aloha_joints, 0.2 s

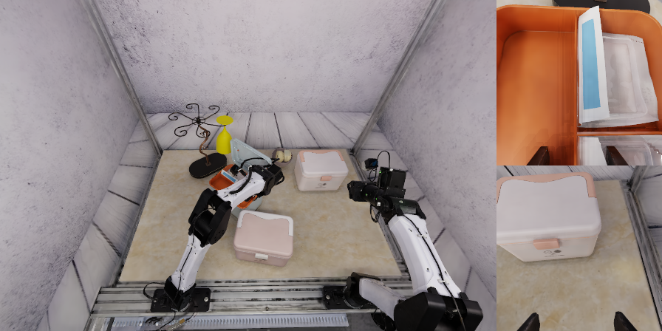R joints -11 62 57 -36 -5 -4, 329 -352 245, 75 -5 -65, -7 -100 0, 58. L joints -42 128 109 -69 -44 -92, 410 98 124, 49 50 -71, 76 -65 6, 41. Camera -121 75 900, 65 -2 -76, -2 -100 1
[-0.731, 2.235, 1.903, -1.202, -0.762, -1.605, 0.45, -0.183, 1.090, 0.992, -0.621, -0.085, -0.072, 0.64]

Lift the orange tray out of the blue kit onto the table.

[-0.731, 2.221, 1.898, -1.198, -0.752, -1.605, 0.31, -0.183, 1.090, 0.992, -0.621, -0.085, -0.072, 0.65]
